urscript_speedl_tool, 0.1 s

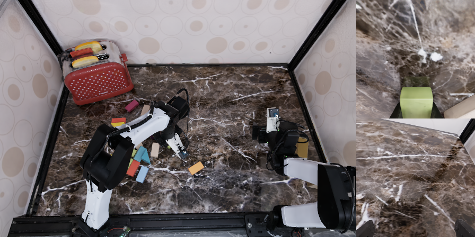R 377 773 398, 10 49 87, 98 -19 0, 93. L -32 817 334, 0 100 1, -79 1 -61, 29. Camera 836, 1 88 48, 100 -1 0

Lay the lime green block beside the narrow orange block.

speedl(in_tool([0.000, 0.000, 0.000, 0.00, 0.00, 0.00]), a=5) # right
rq_move(0) # right
speedl(in_tool([0.001, -0.029, -0.243, 0.01, -0.02, -0.16]), a=5) # left
rq_move(198) # left
